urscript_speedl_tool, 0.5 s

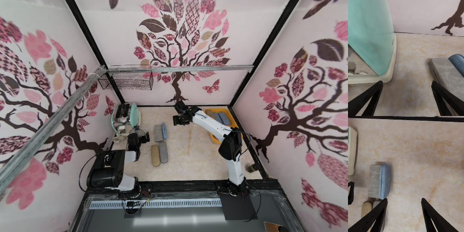R 33 636 473, -23 88 41, 97 16 20, 69. L -267 730 426, -4 43 90, 100 -4 6, 94. Camera 801, 0 77 64, 100 1 0

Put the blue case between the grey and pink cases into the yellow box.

speedl(in_tool([-0.054, -0.180, 0.061, 0.09, 0.11, 0.02]), a=5) # right
rq_move(66) # right
speedl(in_tool([0.000, 0.000, 0.000, 0.00, 0.00, 0.00]), a=5) # left
rq_move(1) # left
